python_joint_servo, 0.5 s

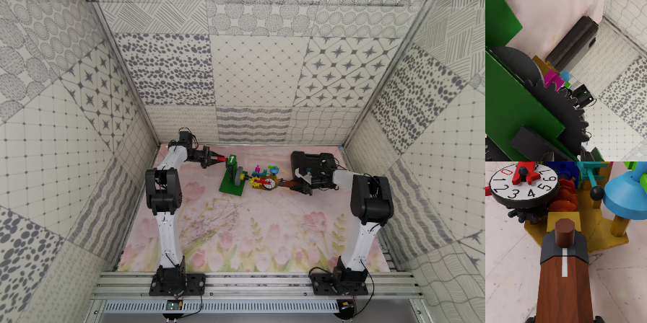R joints -4 119 73 -30 -61 -74, 410 -187 70, 18 87 -46, 98 -20 0, 32. L joints 2 130 110 -49 67 -61, 496 167 165, 17 -92 -36, 66 -16 73, 20. Camera -116 76 888, 64 -1 -77, 0 -100 2
right.servo_j([-0.068, 2.071, 1.278, -0.526, -1.073, -1.299])
right.gripper.move(0.032)
left.servo_j([0.027, 2.261, 1.916, -0.847, 1.166, -1.058])
left.gripper.move(0.020)

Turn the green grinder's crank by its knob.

right.gripper.move(0.000)
left.servo_j([0.012, 2.417, 2.015, -0.809, 1.105, -1.107])
left.gripper.move(0.000)
